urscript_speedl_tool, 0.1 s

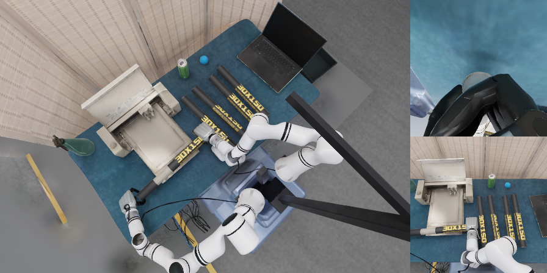R -21 1198 231, -28 88 -39, -70 9 71, 47, tips -27 93 121, -37 132 138, -36 83 85, -46 84 66, -63 80 59. L -338 1194 -77, 49 84 23, -69 21 69, 47, tips 7 91 121, 21 130 144, 23 80 81, 36 84 68, 53 80 60. Camera 1258, 0 98 20, 100 0 0

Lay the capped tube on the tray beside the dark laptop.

speedl(in_tool([0.008, -0.006, 0.004, 0.00, 0.00, 0.00]), a=5) # right
rq_move(193) # right
set_thumb([0.000, 0.000, 0.000]) # right
set_index([0.000, 0.000, 0.000]) # right
set_middle([0.000, 0.000, 0.000]) # right
set_ring([0.000, 0.000, 0.000]) # right
set_little([0.000, 0.000, 0.000]) # right
speedl(in_tool([-0.036, -0.001, 0.008, 0.00, 0.00, 0.00]), a=5) # left
rq_move(191) # left
set_thumb([0.000, 0.000, 0.000]) # left
set_index([0.000, 0.000, 0.000]) # left
set_middle([0.000, 0.000, 0.000]) # left
set_ring([0.000, 0.000, 0.000]) # left
set_little([0.000, 0.000, 0.000]) # left
